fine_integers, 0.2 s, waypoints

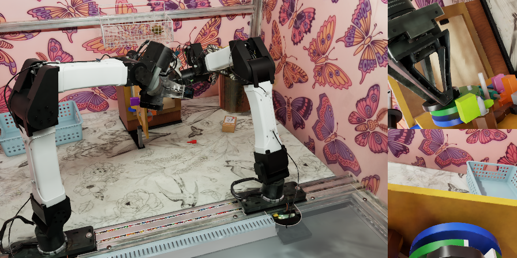R 415 -55 233, -1 99 -16, 99 3 15, 37. L 307 -44 265, 80 -27 -53, -44 33 -83, 82. Camera -685 148 715, 82 -26 -51, -30 -95 0
41548,-5471,23268,-12325,-14498,-12271,3656,30693,-4356,26519,-11746,19832,-9660,8187

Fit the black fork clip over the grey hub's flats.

41896,-5370,20893,-12598,-14262,-12077,0,30718,-4344,26580,-11759,19897,-9578,8232
